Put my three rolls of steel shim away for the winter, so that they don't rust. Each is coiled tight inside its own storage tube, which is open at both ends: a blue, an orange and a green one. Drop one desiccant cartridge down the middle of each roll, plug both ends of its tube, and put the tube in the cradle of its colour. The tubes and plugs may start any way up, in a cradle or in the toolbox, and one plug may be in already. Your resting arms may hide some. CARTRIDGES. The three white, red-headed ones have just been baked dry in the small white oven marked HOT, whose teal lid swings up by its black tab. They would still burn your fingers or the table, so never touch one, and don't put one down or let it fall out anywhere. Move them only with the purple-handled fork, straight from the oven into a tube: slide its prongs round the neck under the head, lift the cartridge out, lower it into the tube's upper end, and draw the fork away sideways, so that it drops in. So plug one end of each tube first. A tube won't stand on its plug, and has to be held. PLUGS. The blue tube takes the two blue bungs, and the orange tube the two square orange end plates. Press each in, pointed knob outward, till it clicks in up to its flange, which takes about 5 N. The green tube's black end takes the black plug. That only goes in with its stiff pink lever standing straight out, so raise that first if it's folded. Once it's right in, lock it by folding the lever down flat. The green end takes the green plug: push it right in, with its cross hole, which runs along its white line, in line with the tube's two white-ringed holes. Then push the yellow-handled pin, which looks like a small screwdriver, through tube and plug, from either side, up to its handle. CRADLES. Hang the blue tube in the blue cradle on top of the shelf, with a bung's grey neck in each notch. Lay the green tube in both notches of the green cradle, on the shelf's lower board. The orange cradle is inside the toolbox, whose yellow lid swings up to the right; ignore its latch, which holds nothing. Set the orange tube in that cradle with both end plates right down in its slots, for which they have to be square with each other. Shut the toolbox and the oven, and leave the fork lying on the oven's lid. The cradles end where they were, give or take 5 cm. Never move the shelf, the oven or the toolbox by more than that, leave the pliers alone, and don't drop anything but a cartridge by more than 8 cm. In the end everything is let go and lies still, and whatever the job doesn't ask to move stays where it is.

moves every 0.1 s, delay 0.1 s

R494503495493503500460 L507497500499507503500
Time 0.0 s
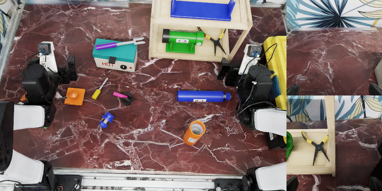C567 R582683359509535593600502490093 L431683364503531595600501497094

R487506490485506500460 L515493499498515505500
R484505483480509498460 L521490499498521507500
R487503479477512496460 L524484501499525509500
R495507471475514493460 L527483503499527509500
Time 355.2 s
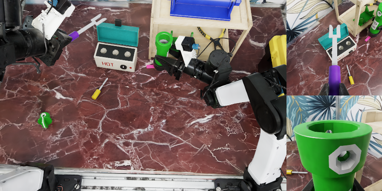C567 R515670360413500549549500587040 L454632346541568561573516433016

L502507518498518494490
L500508519499517492490
L494510528500516491490
L496509521499512492490
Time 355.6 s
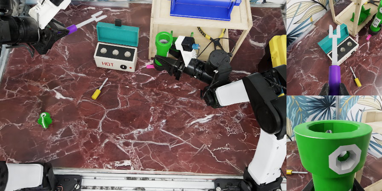C567 R515670360413500549549500587040 L450636354550568554564514424016

L498511520500512492490
L497509522502512491490
L492512529503512490490
L495511523501510491490
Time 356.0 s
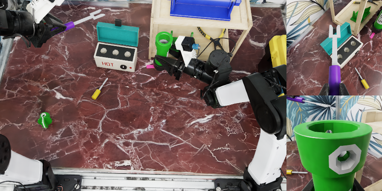C567 R515670360413500549549500587040 L447642362556566549558510419016

L496515521501509491490
L496514521502509490490
L492518527503509489490
L494515521502508490490
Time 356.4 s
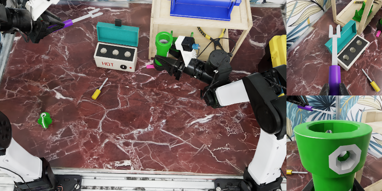C567 R515670360413500549549500587040 L443648370562563546554509416016

L496519519501508491490
L497519518502508490490
L494523523502508489490
L495520517501506490490
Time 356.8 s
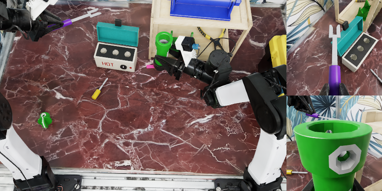C567 R515670360413500549549500587040 L440656377567560544550507414016

L496524516500506491490
L498524515501506490490
L497530518501506490490
L498525513499505490490
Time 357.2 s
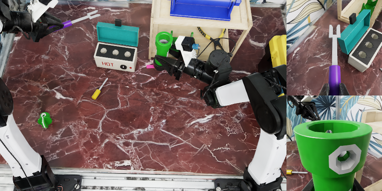C567 R515670360413500549549500587040 L437665382570558542547507412016

L503524512499505491490
L509519511500505491490
L512518512501505491490
L512517509499504491490
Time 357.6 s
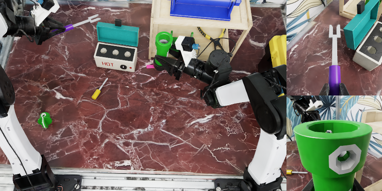C567 R515670360413500549549500587040 L436674386572556541546505411016

L514515507498504492490
L519511506498503492490
L521510504497503492490
L520510503496503492490
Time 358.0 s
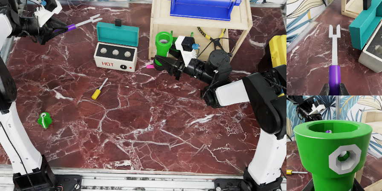C567 R515670360413500549549500587040 L437677390573554542545508411016

L517513500494502492490
L516516499493502492490
L516517498493502492490
L516518498493502492490
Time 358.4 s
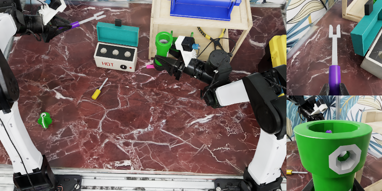C567 R515670360413500549549500587040 L440677392573553543544510411016

L514517496492502493490
L512516496492502493490
L510514495492502493490
L509514495493502493490
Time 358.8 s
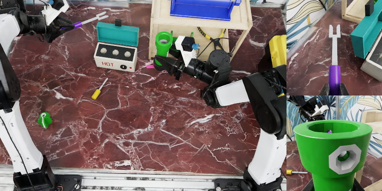C567 R515670360413500549549500587040 L441678392574553542544510411016

L509513495493502493490
L509513495493502493490
L508511494494502494490
L507505495495502495490
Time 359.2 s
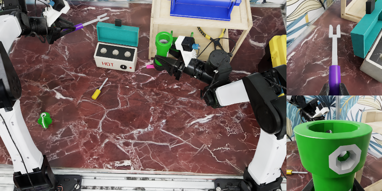C567 R515670360413500549549500587040 L442681392575552540544506411016

L505499496497501497490
L503498497
L501498499
hold
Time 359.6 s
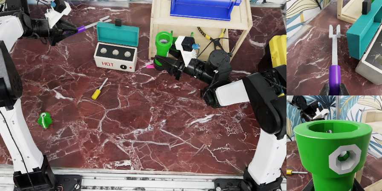C567 R515670360413500549549500587040 L444682391577551538543501410016

hold
hold
L499499501
L499499501
L499498501
L499498501
L499499501
L499499501
L499499501
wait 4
L495496493
L491493486
L491489481
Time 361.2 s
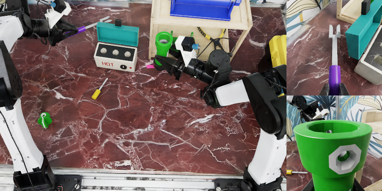C567 R515670360413500549549500587040 L444682390578551537543500410016

L493484478
L493478478
L494478478
L495482476
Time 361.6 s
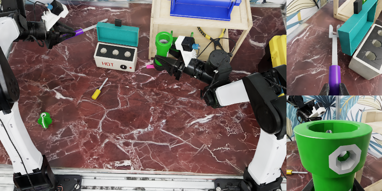C567 R515670360413500549549500587040 L442679386577552537543500410016

L496486474
L496489472
L496491471
L496494472
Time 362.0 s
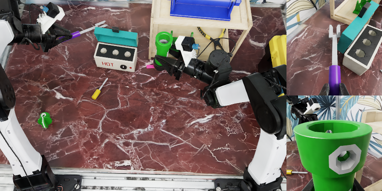C567 R515670360413500549549500587040 L441676380577552537543501410016

L496496475
L497497478
L498496484
L499496486
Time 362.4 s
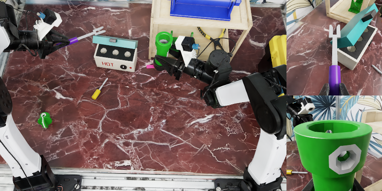C567 R515670360413500549549500587040 L440677374577552537543500410016

L499496487
L498497485
L498497485
L498496486
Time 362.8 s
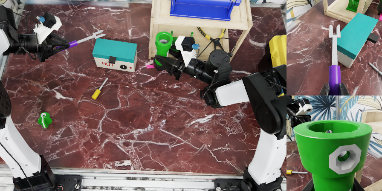C567 R515670360413500549549500587040 L439678371577553536543500410016

L499495489
L499494492
L499493494
L499494494
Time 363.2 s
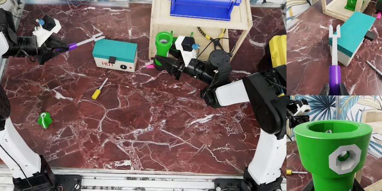C567 R515670360413500549549500587040 L439678370577553536543500410016

L499493494
L499493494
L499494496
L500496498
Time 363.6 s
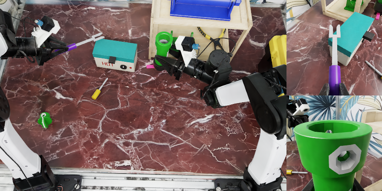C567 R515670360413500549549500587040 L439677369577552537543500410016

hold
hold
hold
hold
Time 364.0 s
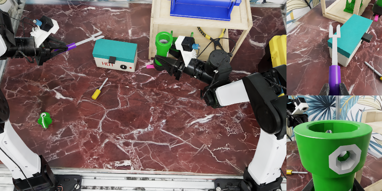C567 R515670360413500549549500587040 L439676368578551537543501410016

hold
L514498502500504501490
L529495505500509502490
L540492508500513504490
L537492509500512504490
L536500508498512503490
L536510506494513502490
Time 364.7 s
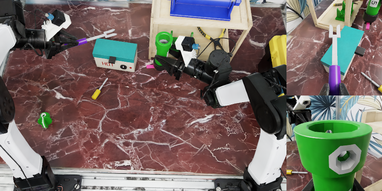C567 R515670360413500549549500587040 L450670370581550530531506405016

L540514507494514501490
L532512504495511501490
L529515503496510501490
L524516505497509500490
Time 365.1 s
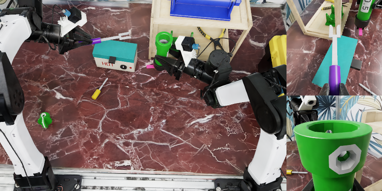C567 R515670360413500549549500587040 L461671371584551518518504402016

L523518509497509500490
L522519507497508499490
L521516504497507499490
L516515502497505499490
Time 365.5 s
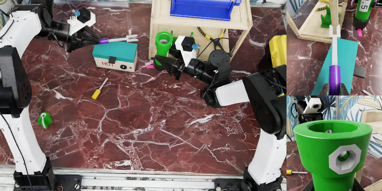C567 R515670360413500549549500587040 L467675373585551512511504401016

L511515503498503500490
L508516503498503500490
L508518503498502500490
L508520502497502500490
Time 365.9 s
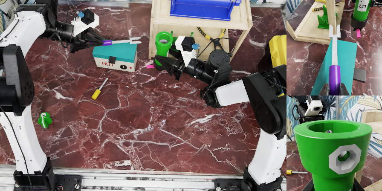C567 R515670360413500549549500587040 L469676373586551509509503400016

L508520502498502500490
L508519501497502500490
L507518500497502500490
L507517500496502500490
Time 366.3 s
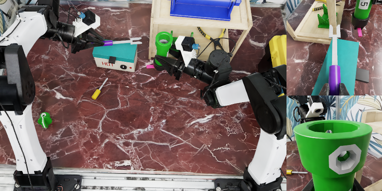C567 R515670360413500549549500587040 L469678374586551509508504400016

L507516499496502500490
L506515499496502500490
L506514499496502500490
L505511500497501500490
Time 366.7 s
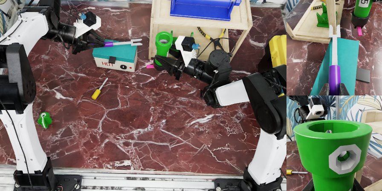C567 R515670360413500549549500587040 L470680373586551508507503400016

L503505501
hold
hold
hold
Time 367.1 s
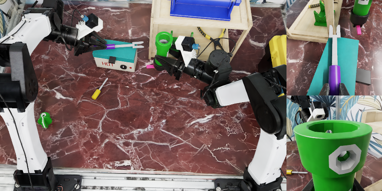C567 R515670360413500549549500587040 L471682373586551506506501400016

hold
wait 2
L499500501500500500518
L499500501500500500518
L499500500500500500515
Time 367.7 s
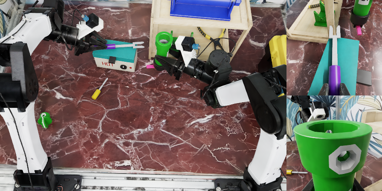C567 R515670360413499549549500587040 L471682373586551506506501400025

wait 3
L494497500
L489495500500499500500
L483491499
L478488498
